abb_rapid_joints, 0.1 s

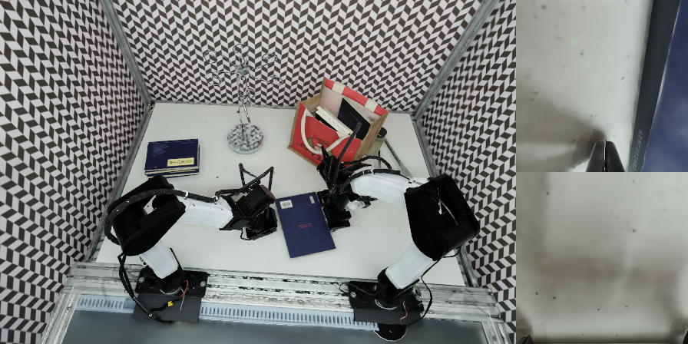R joints 30 95 53 -46 -3 104, 232 -161 20, -1 5 -100, -96 -26 0, 84. L joints -52 91 35 -3 11 -71, 180 17 14, 15 -52 -84, 22 -81 54, 0. Camera -170 45 867, 55 3 -83, 6 -100 0
T_ROB_R: MoveAbsJ [29.6,95.2,52.7,-45.5,-2.9,104.3], vmax, fine, tool0;
T_ROB_R: g_MoveTo 84.4;
T_ROB_L: MoveAbsJ [-52.4,90.7,35.5,-3.0,10.9,-70.5], vmax, fine, tool0;
T_ROB_L: g_MoveTo 0.0;

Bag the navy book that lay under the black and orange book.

T_ROB_R: MoveAbsJ [30.7,95.6,52.3,-44.8,-3.8,105.3], vmax, fine, tool0;
T_ROB_R: g_MoveTo 85.1;
T_ROB_L: MoveAbsJ [-53.0,92.7,35.7,1.8,11.8,-71.2], vmax, fine, tool0;
